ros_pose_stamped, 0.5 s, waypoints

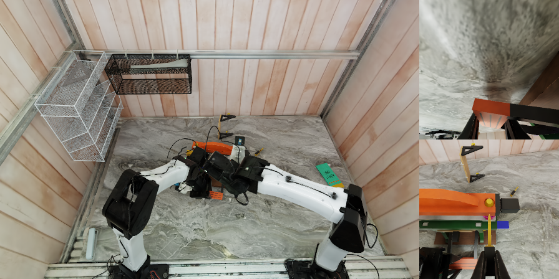R 301 -33 217, 73 -13 -67, -18 -98 0, 10. L 284 62 33, -2 -42 -91, 98 -18 6, 29. Camera -123 71 887, 63 -2 -78, -2 -100 0
right_pose: {position: {x: 0.3010, y: -0.0332, z: 0.2175}, orientation: {x: 0.910, y: -0.080, z: 0.404, w: 0.038}}
right_gripper: {position: 0.0103}
left_pose: {position: {x: 0.2837, y: 0.0623, z: 0.0330}, orientation: {x: 0.755, y: 0.620, z: -0.145, w: 0.158}}
left_gripper: {position: 0.0291}

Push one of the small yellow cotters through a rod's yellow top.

right_gripper: {position: 0.0000}
left_pose: {position: {x: 0.2856, y: 0.0636, z: 0.0912}, orientation: {x: 0.753, y: 0.621, z: -0.146, w: 0.163}}
left_gripper: {position: 0.0227}
